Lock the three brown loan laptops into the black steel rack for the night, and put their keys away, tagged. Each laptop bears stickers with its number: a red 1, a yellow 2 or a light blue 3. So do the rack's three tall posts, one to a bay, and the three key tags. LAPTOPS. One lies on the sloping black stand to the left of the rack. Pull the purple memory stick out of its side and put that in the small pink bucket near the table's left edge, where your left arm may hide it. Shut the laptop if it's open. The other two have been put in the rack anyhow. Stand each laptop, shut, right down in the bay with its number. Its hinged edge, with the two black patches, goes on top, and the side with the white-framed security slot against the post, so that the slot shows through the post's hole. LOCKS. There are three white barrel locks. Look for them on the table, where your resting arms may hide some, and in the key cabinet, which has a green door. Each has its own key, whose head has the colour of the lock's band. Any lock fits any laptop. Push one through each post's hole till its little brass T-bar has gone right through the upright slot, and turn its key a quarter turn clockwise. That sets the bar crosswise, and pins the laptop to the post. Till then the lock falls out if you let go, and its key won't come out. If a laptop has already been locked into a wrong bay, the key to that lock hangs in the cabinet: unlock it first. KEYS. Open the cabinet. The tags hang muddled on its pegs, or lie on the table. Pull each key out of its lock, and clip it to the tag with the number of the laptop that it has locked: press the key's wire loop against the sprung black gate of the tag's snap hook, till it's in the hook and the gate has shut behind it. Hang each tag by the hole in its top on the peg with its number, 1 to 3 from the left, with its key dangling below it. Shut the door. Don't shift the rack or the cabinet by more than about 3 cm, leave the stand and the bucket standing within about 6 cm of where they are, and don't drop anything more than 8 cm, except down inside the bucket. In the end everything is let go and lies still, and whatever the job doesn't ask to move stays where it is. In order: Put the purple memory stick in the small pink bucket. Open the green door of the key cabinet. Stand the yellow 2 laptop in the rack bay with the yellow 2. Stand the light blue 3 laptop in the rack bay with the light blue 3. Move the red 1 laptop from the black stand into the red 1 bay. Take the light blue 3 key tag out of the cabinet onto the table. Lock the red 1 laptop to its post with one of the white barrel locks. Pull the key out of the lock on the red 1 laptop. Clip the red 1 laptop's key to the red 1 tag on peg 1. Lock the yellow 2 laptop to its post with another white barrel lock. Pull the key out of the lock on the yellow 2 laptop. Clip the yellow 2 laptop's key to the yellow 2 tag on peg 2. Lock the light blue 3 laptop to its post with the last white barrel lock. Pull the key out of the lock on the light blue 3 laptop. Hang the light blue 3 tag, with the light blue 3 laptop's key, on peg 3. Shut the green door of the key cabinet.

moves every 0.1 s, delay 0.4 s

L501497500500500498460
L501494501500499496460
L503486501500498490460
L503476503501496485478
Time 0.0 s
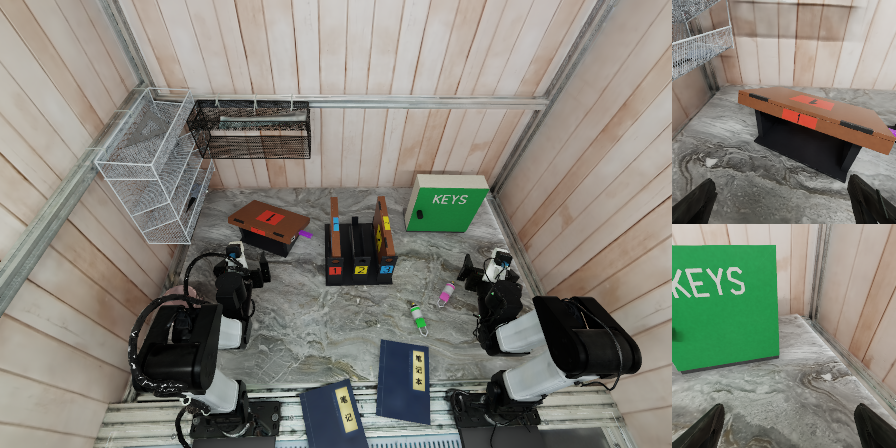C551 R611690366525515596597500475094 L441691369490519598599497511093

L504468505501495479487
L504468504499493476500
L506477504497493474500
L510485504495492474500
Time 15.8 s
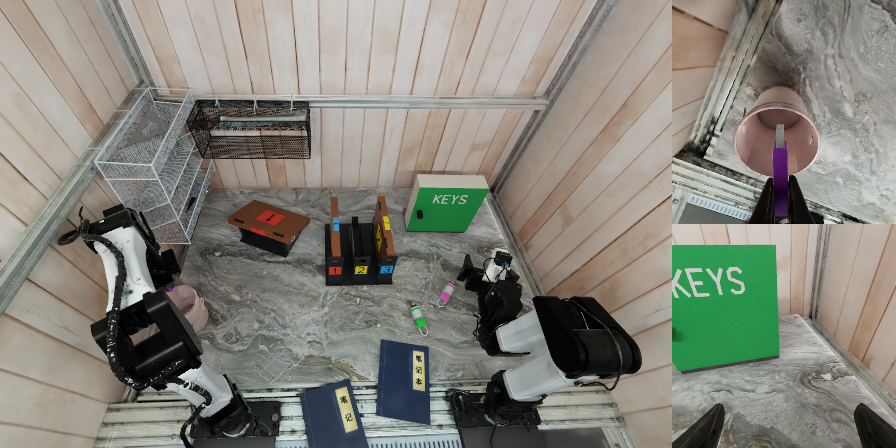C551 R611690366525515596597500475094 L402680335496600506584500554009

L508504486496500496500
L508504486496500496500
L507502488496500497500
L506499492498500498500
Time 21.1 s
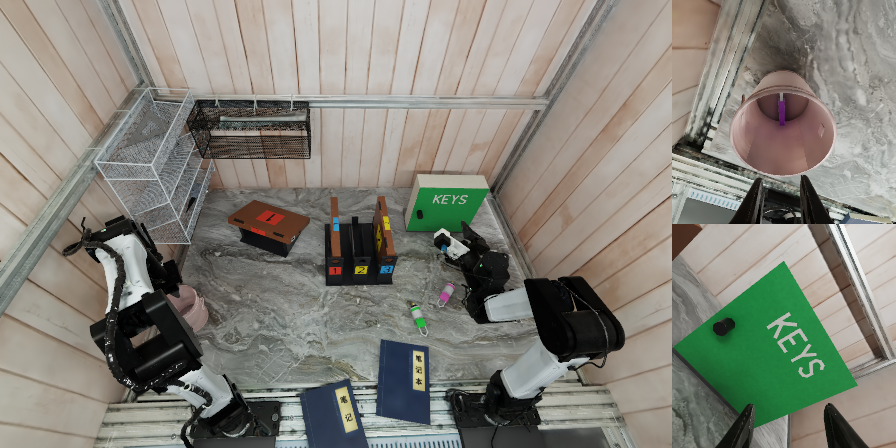C551 R589678386489501599550414507050 L403684331500600502585499553025

R482501511507491483500
R483498511507491484500
R483501512507491484500
R485503510505492486500
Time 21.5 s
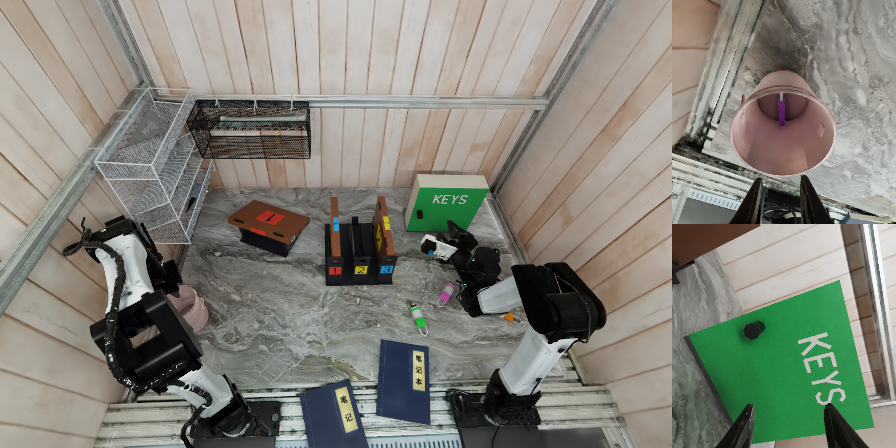C551 R584686391480507598528405512050 L403684331500600502585499553025

R487503508505493488500
R487501507504494490500
R488500507504494491500
R489500506504494492500
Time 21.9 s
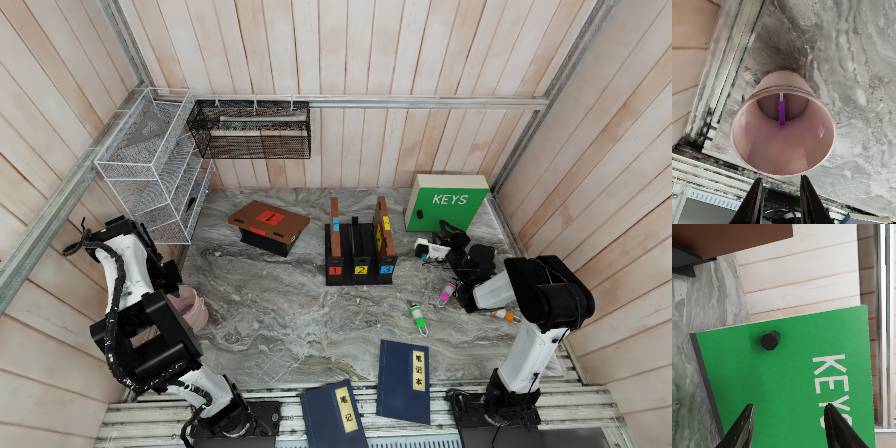C551 R581688393475507596513401511050 L403684331500600502585499553025

R489501506503495493500
R490503506503495493500
R491500505502496495500
R493499504502496497500
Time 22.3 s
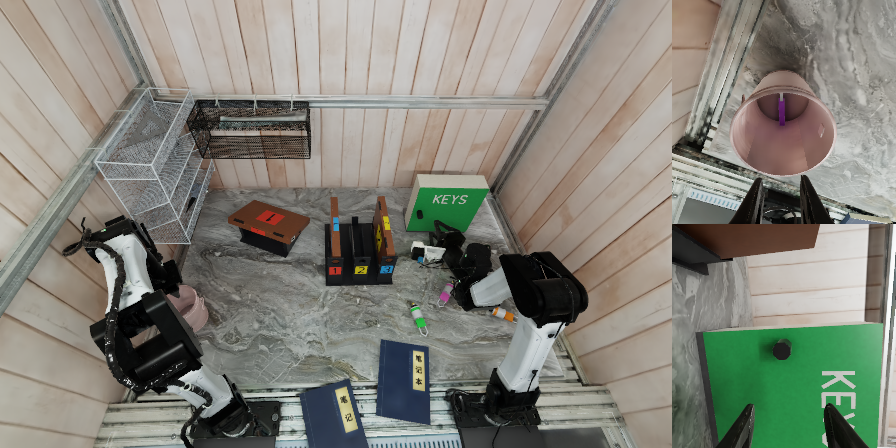C551 R579690395472507596504400509050 L403684331500600502585499553025

R493497503502497498500
R494497503502497499500
R495497503
R494498503
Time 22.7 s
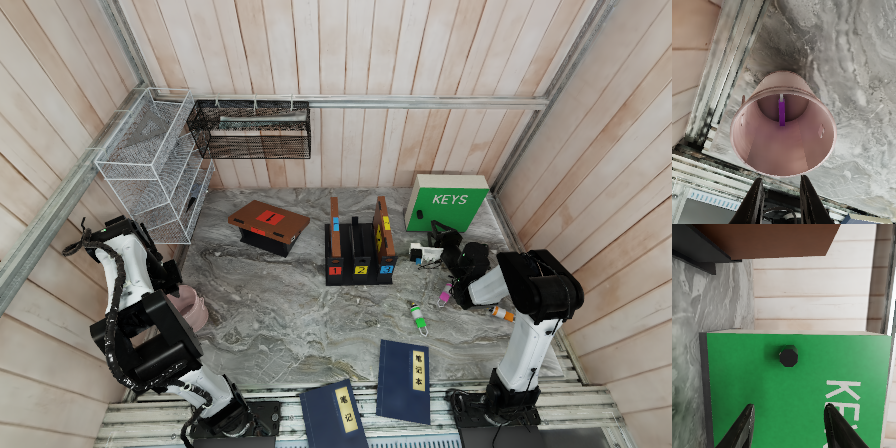C551 R578691395470508595499400508050 L403684331500600502585499553025

R495498502
R496499501
R498498500
R500498501
